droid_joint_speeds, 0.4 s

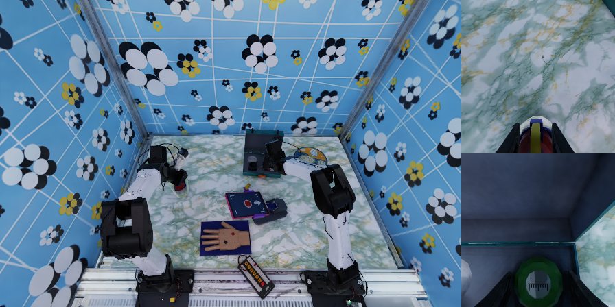R joints 23 127 87 -9 19 21, 539 -142 40, 70 -6 -72, -9 -100 0, 58. L joints 6 92 62 -29 20 30, 394 287 111, 50 -28 -82, -50 -87 -1, 33. Camera -119 67 883, 64 0 -77, 1 -100 0

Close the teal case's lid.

[0.02, -0.18, 0.04, -0.24, 0.01, 0.01, 0.37, 0.11, -0.21, 0.44, -0.70, 0.06, 0.10, 0.63]
